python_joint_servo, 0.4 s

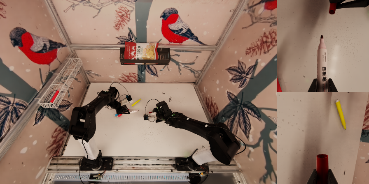R joints 37 86 48 -7 4 -71, 326 -74 107, 58 35 -73, 74 14 66, 16. L joints -11 105 76 -55 45 53, 320 119 127, -8 -70 -71, -91 -25 34, 15. Camera -100 46 874, 64 0 -77, 0 -100 1
right.servo_j([0.649, 1.506, 0.830, -0.128, 0.072, -1.234])
right.gripper.move(0.016)
left.servo_j([-0.192, 1.829, 1.325, -0.961, 0.788, 0.928])
left.gripper.move(0.015)

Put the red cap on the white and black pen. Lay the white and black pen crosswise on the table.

right.servo_j([0.718, 1.537, 0.893, -0.020, 0.140, -1.195])
right.gripper.move(0.000)
left.servo_j([-0.206, 1.845, 1.380, -0.982, 0.851, 0.912])
left.gripper.move(0.000)
